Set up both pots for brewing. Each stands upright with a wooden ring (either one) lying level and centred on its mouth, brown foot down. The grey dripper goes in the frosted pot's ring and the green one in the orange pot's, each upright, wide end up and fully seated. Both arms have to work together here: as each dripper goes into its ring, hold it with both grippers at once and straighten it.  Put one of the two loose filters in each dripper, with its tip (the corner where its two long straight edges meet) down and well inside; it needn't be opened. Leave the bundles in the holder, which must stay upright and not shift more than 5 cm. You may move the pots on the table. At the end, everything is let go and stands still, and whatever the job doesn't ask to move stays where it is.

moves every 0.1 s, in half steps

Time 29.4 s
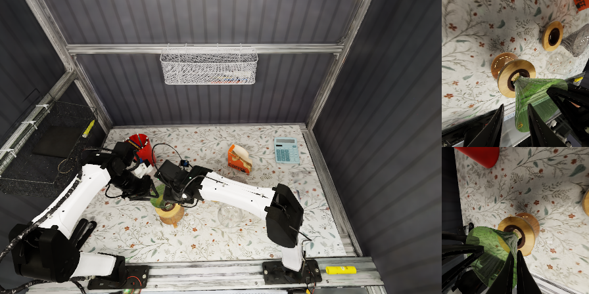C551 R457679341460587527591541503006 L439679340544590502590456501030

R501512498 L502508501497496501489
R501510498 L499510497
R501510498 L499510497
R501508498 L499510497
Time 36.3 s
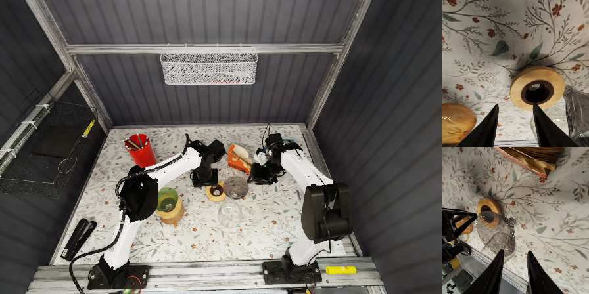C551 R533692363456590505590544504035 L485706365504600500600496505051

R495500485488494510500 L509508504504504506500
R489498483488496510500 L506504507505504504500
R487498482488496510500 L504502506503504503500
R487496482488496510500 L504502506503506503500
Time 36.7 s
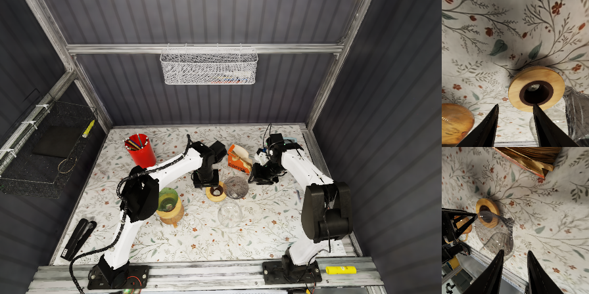C551 R533692363456590505590544504035 L486706364503600500600497505051

R487496482488496510500 L502502505503506503500
R488496487490496509500 L503502503502506505500
R492496493493498508500 L500502500501506503500
R495496496
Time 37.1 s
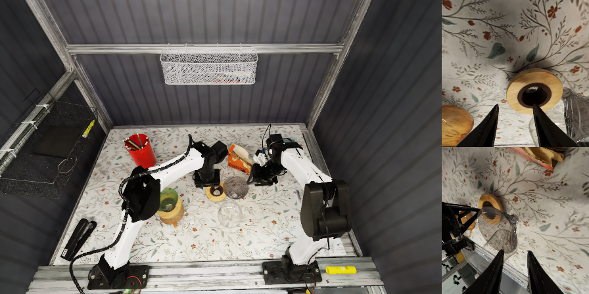C551 R532692361452588500588548503035 L487707365502600502600498504051

L496500499
L496500499
L496500499
hold
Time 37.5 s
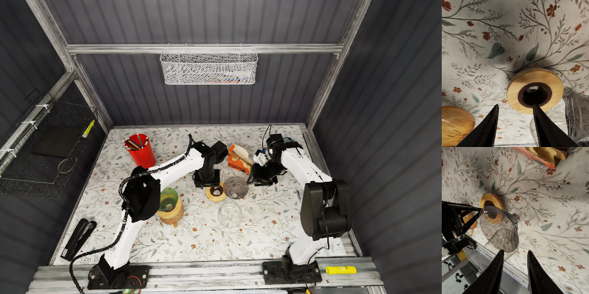C551 R531692361451587500587549503035 L487707365502600502600498502051

hold
R487528501 L498518499
R471554502 L498534499
R473556498 L498538499
R474558496 L500540500
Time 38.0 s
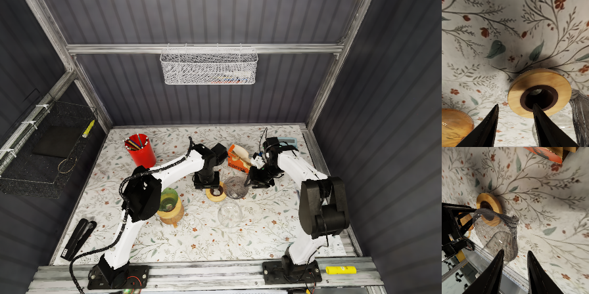C551 R529697360451587498587549503035 L486710364501600501600499502051

R477546504 L503538503
R483536504 L502532505
R487528501 L501528503
R492520499501502496484 L503520503500498500488
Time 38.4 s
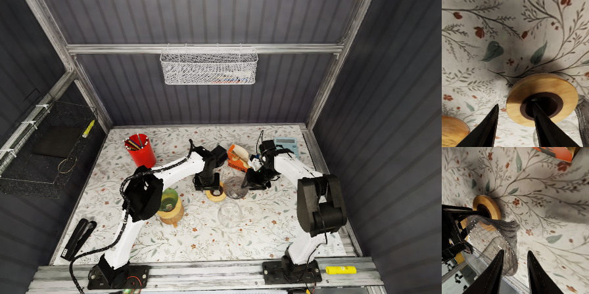C551 R527701361451587500587549503032 L486713365501600501600498502049

R496514499501502496484 L501514503500498500488
R498514495499502497492 L499512502500498500494
R500514494 L499510502
R501516492 L501508503
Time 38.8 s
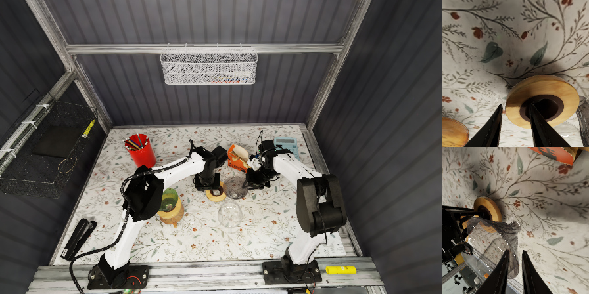C551 R526701362451587500587549504020 L486714365502600501600498502040

R501514492 L500508500
R501508496500502496480 L498508499499498502460
R502502501501500496480 L498506499499498502460
R501500503501500498494 L499504497497498501472
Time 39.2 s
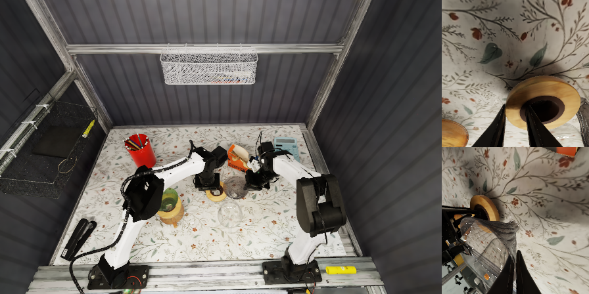C551 R526703361452588500588548502004 L486714365502600502600498502029

L498504499499498502472
L498504499499498502472
L498504499
R507496515 L491498518
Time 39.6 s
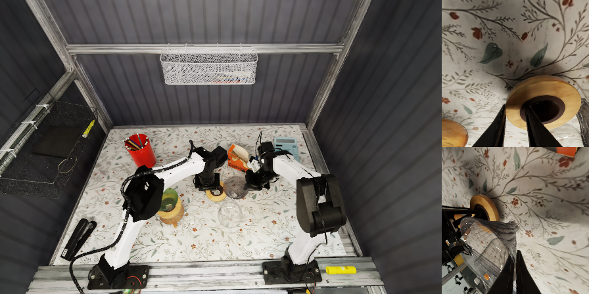C551 R526703361452588500588548502004 L486714365502600501600498503029

R512492530 L485492535
R518482548 L475468544
R525476559 L465444553
R524474545 L466440539
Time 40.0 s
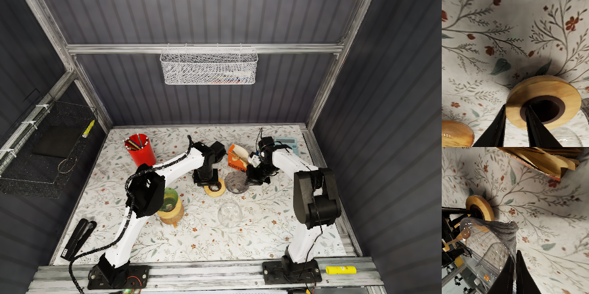C551 R528702368453588500588547502004 L483712371500600501600500505029

R523464524 L478418507501506498490
R521456501 L488408476501508498490
R524450494 L493396457501508498490
R524442481 L503378446505506493490
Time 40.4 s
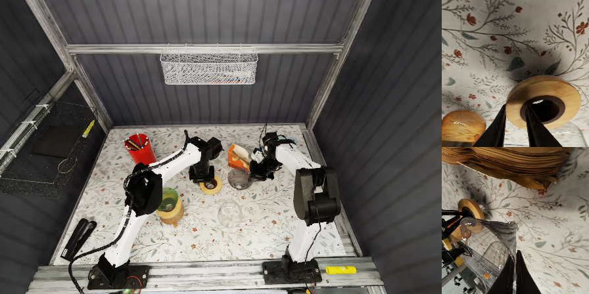C551 R532699370454589499589546502004 L480708370496600496600504505029

R526436469 L515362437510506491490
R524428458505498504496 L517360432511504489490
R515434465507498505496 L512392447508502490490
R514440456504498506496 L512412440505500493490
